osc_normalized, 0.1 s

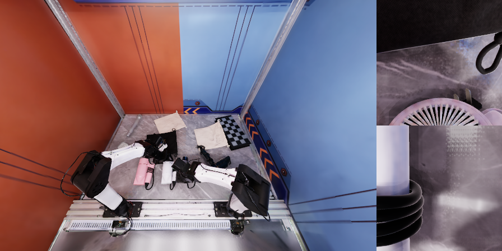R 155 -14 28, 10 32 -94, 1 -95 -32, 0. L 266 80 39, -1 -50 -87, 1 -87 50, 67. Camera -54 -64 793, 65 0 -76, 0 -100 -1

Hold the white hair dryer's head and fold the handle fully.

[0.000, 0.000, 0.000, 0.000, 0.000, 0.000, 1.00, 0.000, 0.000, 0.000, 0.000, 0.000, 0.000, 0.32]
